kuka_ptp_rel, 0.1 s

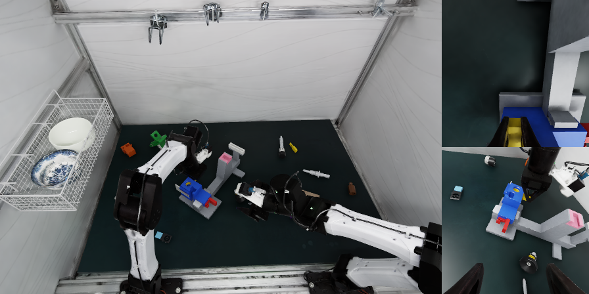R joints 49 70 42 -3 -7 -23, 233 -5 172, 46 71 -53, 89 -36 27, 69. L joints -19 111 90 -59 4 18, 382 167 89, 13 -11 -98, -61 -80 1, 15. Camera -129 82 875, 64 -2 -77, -4 -100 -1

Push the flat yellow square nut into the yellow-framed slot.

R: GRIP(69.4)
L: PTP_REL {A1 -0.06, A2 0.24, A3 0.39, A4 -0.16, A5 -0.02, A6 -0.05}
L: GRIP(0.0)
